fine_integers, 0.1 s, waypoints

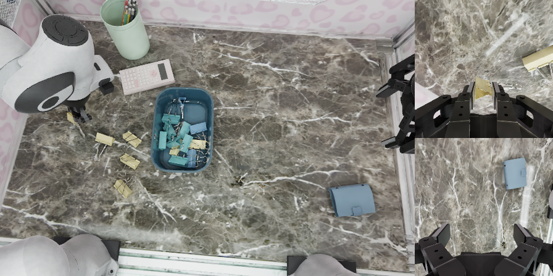R 335 -305 313, 1 1 -100, -100 -2 -1, 85. L 385 377 79, -12 38 -92, -76 -63 -16, 23. Camera 147 -3 754, 28 2 -96, 8 -100 0
33487,-30527,31252,-22301,21936,23,8490,38456,37722,7925,-25644,11502,3830,2254

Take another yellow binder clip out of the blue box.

33489,-30527,31253,-22300,21935,22,8488,38466,37710,8068,-25608,11534,3831,7
